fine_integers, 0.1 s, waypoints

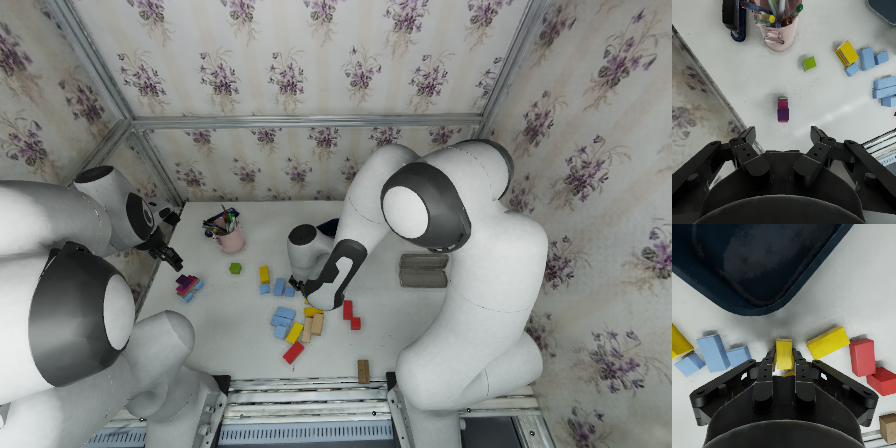R 295 3 23, 0 0 -100, -32 -95 0, 23. L 324 406 192, 0 0 -100, -48 -88 0, 85. Camera -124 -66 895, 64 -2 -77, -2 -100 1
29537,292,2257,-30972,5112,50,2333,32378,40589,19165,30403,-7816,-46,8489

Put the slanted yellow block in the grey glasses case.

29752,-373,5255,-31006,5032,126,32,32364,40589,19144,30400,-7838,-34,8495
